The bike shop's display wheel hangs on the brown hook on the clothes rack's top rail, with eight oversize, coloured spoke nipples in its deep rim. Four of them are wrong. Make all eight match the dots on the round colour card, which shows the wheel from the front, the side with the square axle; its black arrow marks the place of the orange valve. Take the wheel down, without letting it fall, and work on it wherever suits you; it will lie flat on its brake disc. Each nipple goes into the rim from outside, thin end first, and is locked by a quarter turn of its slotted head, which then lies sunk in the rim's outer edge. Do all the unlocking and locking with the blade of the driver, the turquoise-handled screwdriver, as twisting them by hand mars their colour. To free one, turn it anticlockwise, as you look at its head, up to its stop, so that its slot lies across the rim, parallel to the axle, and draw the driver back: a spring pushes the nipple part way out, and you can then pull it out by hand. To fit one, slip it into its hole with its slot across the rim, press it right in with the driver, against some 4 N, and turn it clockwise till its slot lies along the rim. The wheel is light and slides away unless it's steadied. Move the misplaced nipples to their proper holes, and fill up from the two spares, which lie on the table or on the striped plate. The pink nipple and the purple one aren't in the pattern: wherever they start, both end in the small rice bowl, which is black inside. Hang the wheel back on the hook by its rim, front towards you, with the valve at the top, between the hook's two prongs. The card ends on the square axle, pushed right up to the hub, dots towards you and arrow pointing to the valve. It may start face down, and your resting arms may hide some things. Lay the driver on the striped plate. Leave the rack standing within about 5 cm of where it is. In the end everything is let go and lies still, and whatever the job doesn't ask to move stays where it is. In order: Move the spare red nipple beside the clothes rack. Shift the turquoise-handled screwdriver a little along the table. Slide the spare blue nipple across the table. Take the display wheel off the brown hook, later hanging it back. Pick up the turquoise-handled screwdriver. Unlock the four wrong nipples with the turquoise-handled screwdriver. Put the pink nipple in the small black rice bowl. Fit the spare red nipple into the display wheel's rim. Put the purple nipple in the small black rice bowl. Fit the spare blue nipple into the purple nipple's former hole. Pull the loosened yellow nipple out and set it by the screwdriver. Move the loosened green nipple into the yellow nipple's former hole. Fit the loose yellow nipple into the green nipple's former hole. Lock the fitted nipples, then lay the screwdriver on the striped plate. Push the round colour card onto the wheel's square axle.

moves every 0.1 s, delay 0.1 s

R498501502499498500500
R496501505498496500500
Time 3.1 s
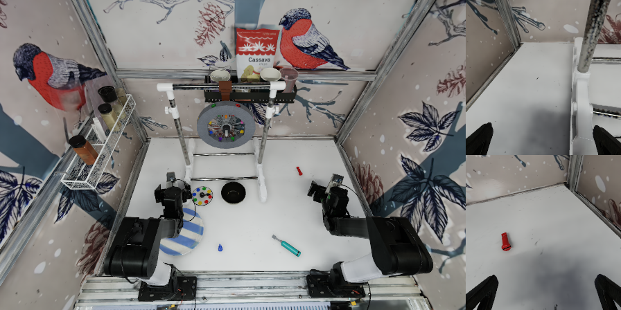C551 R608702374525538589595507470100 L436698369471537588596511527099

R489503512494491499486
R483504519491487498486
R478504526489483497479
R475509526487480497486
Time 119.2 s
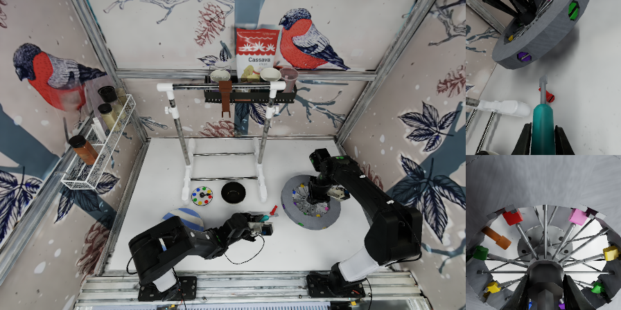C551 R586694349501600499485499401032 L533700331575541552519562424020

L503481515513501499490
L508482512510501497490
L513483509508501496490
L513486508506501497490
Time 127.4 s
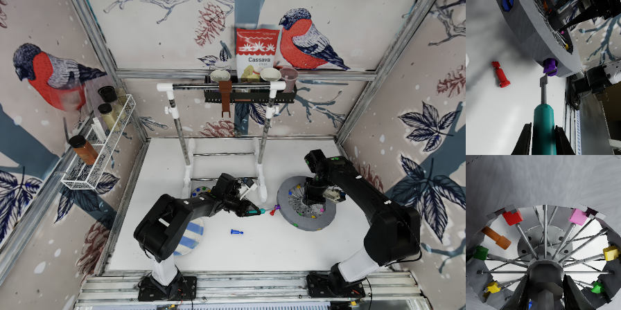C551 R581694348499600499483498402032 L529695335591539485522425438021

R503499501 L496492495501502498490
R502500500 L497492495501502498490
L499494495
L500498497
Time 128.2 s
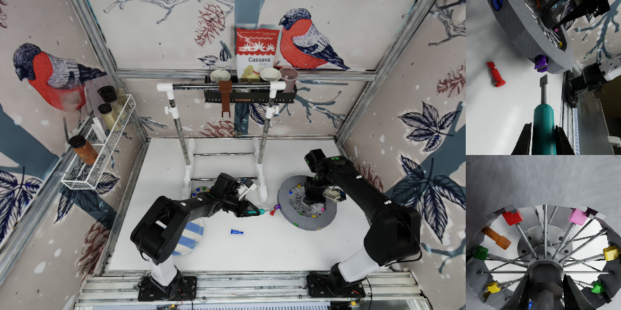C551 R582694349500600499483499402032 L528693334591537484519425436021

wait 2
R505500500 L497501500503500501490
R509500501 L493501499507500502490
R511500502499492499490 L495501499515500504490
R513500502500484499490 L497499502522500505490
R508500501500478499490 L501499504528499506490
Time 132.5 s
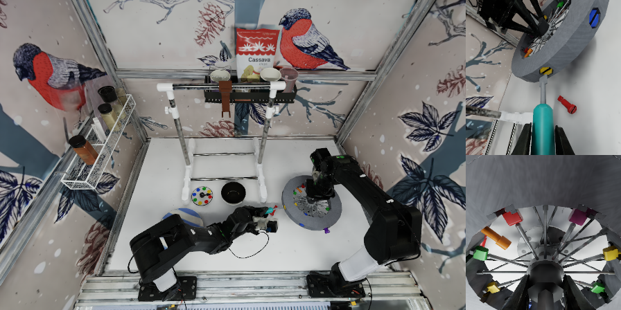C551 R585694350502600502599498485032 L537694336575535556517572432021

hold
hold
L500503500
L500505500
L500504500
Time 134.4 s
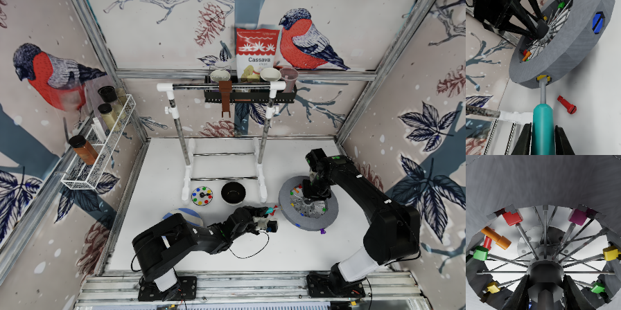C551 R581694349502600502599499484032 L537694336575535556517571432021

hold
hold
hold
hold
hold
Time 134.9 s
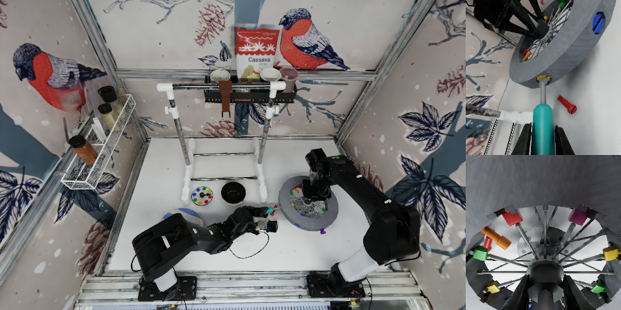C551 R581694349502600502599498483032 L537695336575535556517571432021

hold
hold
hold
L500500499492500499490
L500500499484500497490
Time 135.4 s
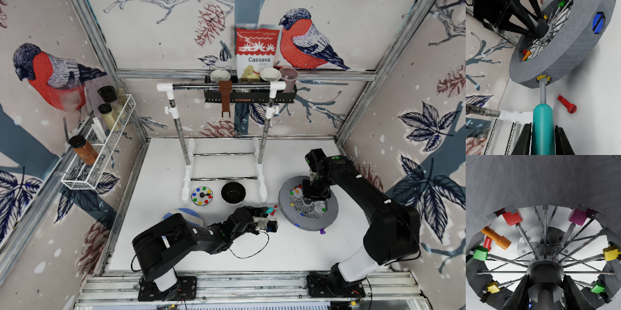C551 R581694349503600503599498483032 L537695336575536556517571432021

L500499498477501495490
L501497498473502494490
L501497498471502494490
L501497497470502494490
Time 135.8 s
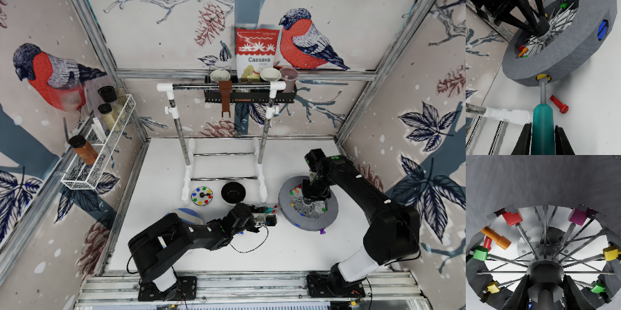C551 R581694349503600503598498483032 L537695337577543547521553418021

L501497496469502494490
L501497495469502494490
L501497495469502494490
L501496494469502494490
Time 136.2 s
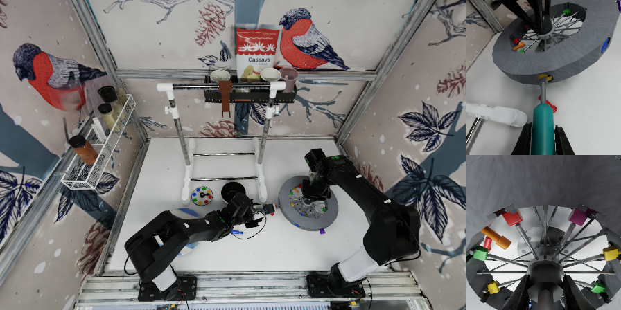C551 R581694349503600503598498483032 L537695337580550534523527407021

L501496494469502494490
L502497495469502494490
L502498496470502493490
L503498496470502493490
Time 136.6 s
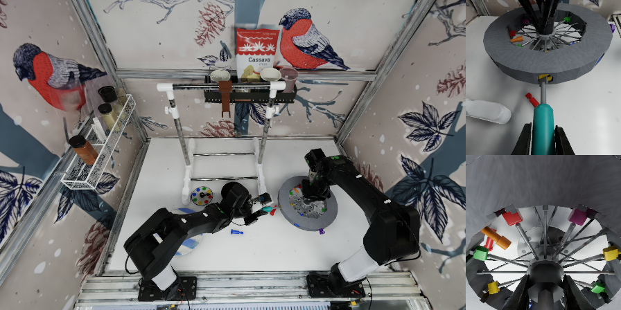C551 R580694349502600503599499483032 L536694337583553520524499403021

L503497496470502493490
L503497496470502494490
L502497496470502494490
L502497496470502494490
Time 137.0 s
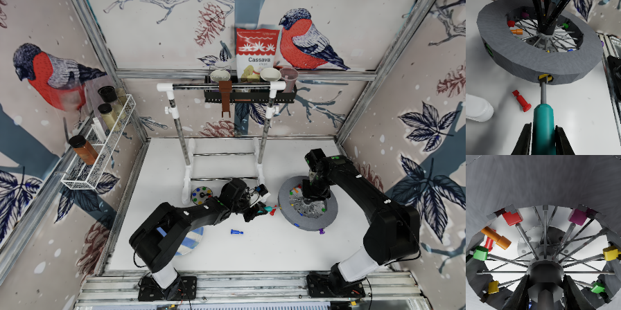C551 R581694349502600503598499483032 L536694338586551505523471407021

L502496497469502493490
L501496497469502493490
L501496497469502493490
L501496497470502494490
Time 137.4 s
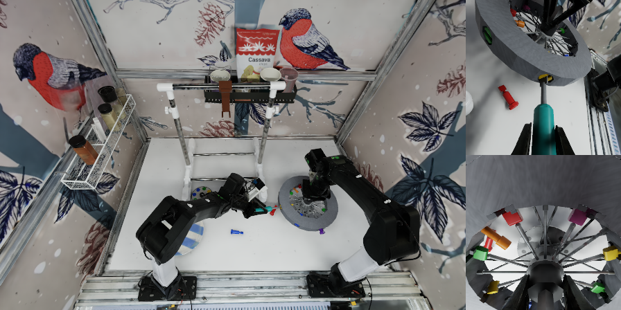C551 R581694349502600503598498483032 L536694338589544492520444420021

L501495498470502494490
L502495498470502494490
L500495498479502495490
L498495498488501497490
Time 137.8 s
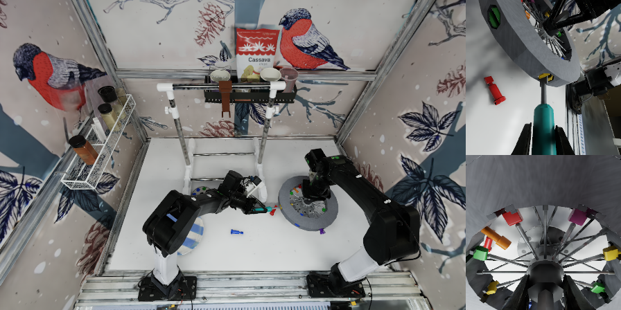C551 R581694349502600503599498483032 L536695338591536480517423438021

L492495497496501498490
L488495496501501499490
L488496496
L487495496503501500490
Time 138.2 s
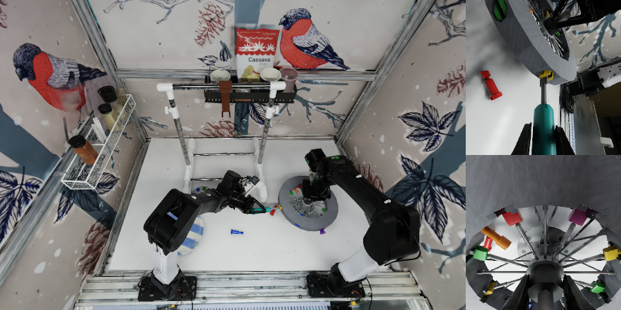C551 R581694349502600502599498483032 L534695337592534479516421441021

L487494496503501500490
L486495495504501500490
L486495495504501500490
L489496495
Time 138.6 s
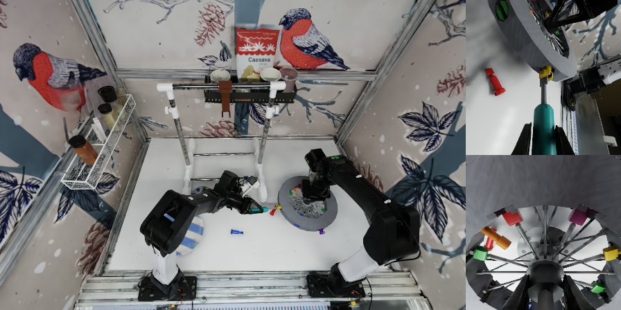C551 R580694349501600502599499483032 L531694337592535481516423438021

R502501501 L489497494
R502501501 L488498494501501501490
R502501501 L488498493
R502500501 L491497494
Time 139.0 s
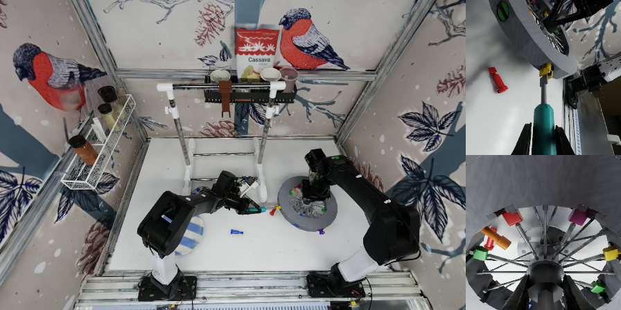C551 R580694349501600502599500483032 L529694337592536482516425436021

L494497493
L494498493
L495498494
L495498494
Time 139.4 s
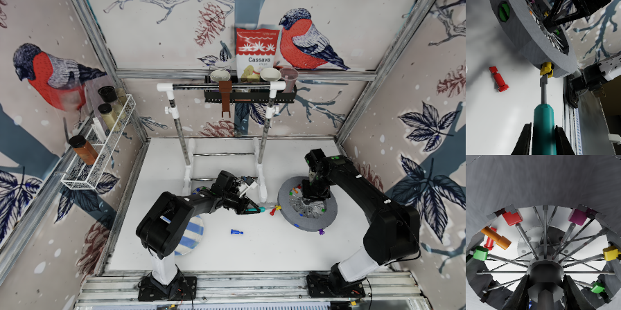C551 R580694349501600502599500483032 L529694337591536482516425435021

L496498495
L497498496
L498499497
L499500498
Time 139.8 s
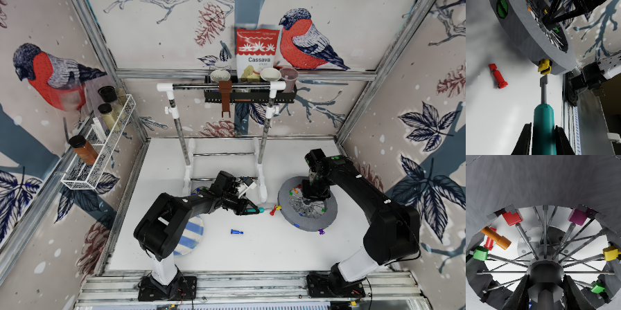C551 R580694349501600502599499483032 L528693336591537481517425436021

hold
hold
hold
hold
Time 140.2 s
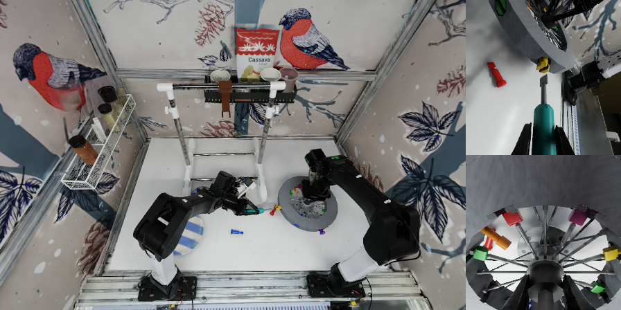C551 R580694349501600502599499483032 L528693336591536481516425436021

hold
R504500501 L497500499504500501490
R509500502 L494500499508500501490
R513500503500493500490 L496501499516499503490
R515500503501485500490 L499501501522499504490
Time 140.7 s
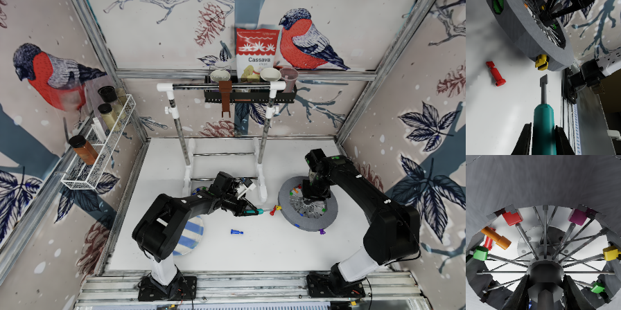C551 R582694349501600502599499484032 L526693334591537481515428432021

R511500502501481500490 L503503503527498506490
R505500501500479500490 L505503506529498506490
R502500501500470499490 L506503506531497507490
R501500501501462499490 L506503509532497507490
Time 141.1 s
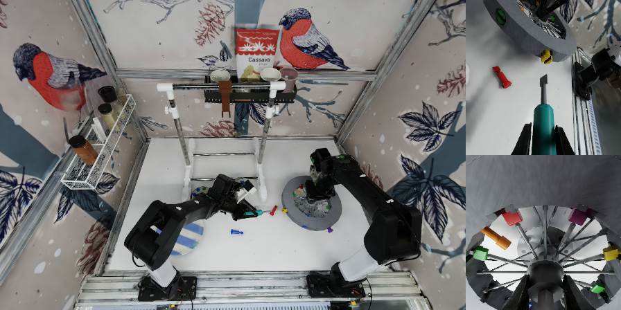C551 R584694350502600503600498503032 L526693333589544490518446418021

R501500501501455499490 L506502510532496506490
R500500501500452500490 L506501511533496506490
R500500501500459500490 L506501512533496506490
R500500501500467500490 L506498513533496505490
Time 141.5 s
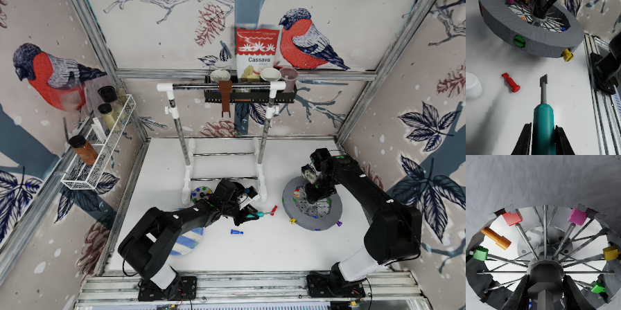C551 R584694349501600503590497543032 L528695331586551503520471406021

R500500501500479500490 L506497514533495505490
R500500501500487500490 L506496514533495505490
R499500501500493501490 L506495514534495504490
R499500501500497501490 L506493515534495504490
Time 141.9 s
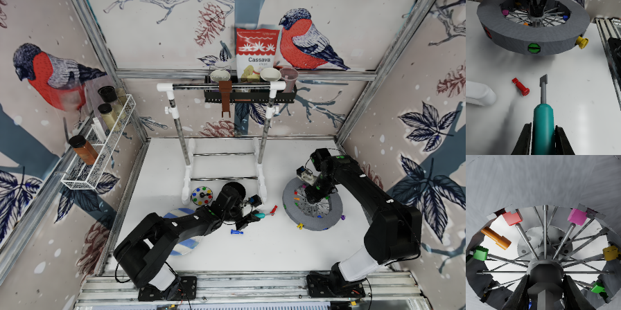C551 R585694349501600504582497558032 L529696331583553516520499402021

L506492515534495504490
L506490515534495503490
L506488515535495502490
L506487515535494502490
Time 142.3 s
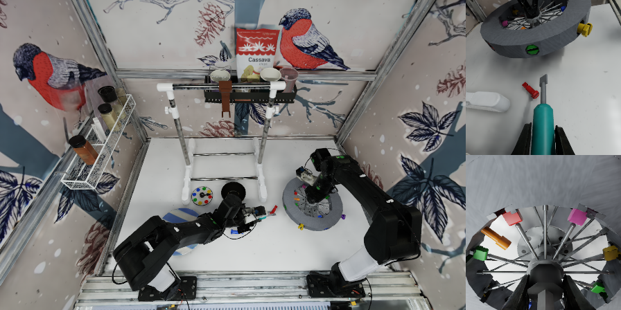C551 R585694349501600504581497559032 L530698331580551530518527405021

L506486515535494502490
L506486515534494502490
L507488516531494502490
L508491515528494502490
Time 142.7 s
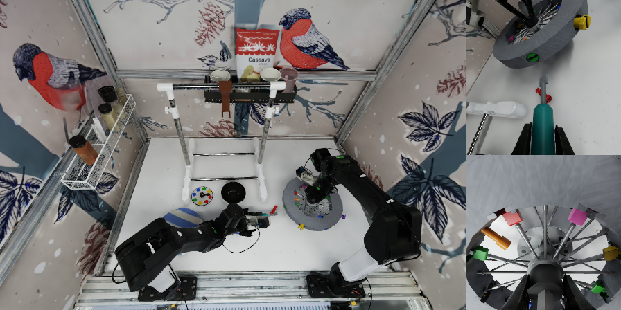C551 R585694349501600504581497559032 L532697331579543543516554417021

L510492515521494500490
L510491514515494499490
L510491513510494498490
L510490512508495497490
